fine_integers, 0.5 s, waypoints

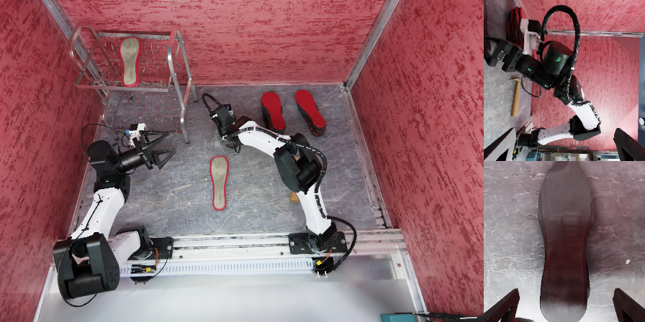R 429 -8 65, 51 6 -86, 16 -99 2, 94. L 275 186 265, 45 -89 -1, 2 0 100, 94. Camera -148 -24 955, 46 -2 -89, -4 -100 1
42862,-773,6514,-29965,-2548,-8381,9448,27483,18588,26475,15411,3840,3454,9441

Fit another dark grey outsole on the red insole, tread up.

43030,-620,3935,-29566,-2170,-9038,9464,27484,18587,26489,15415,3848,3474,9500
